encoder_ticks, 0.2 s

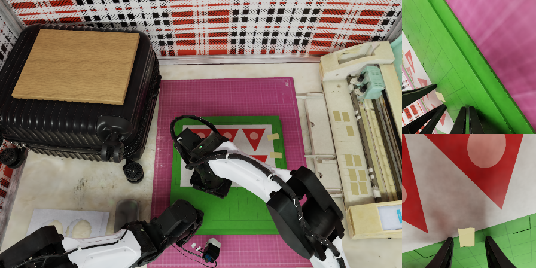R joints 46 127 96 -61 0 65, 292 -9 23, -2 -2 -100, -34 -94 3, 41. L joints -54 92 28 15 -6 84, 220 29 22, 47 -47 -75, -52 54 -66, 3. Camera 9 -13 902, 46 4 -89, 1 -100 -4
2570,3492,3139,1359,2049,2784,41,1437,3090,2366,2217,1976,3003,3

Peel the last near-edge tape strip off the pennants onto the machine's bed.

2569,3500,3108,1401,2045,2784,31,1437,3091,2365,2204,1978,3001,3
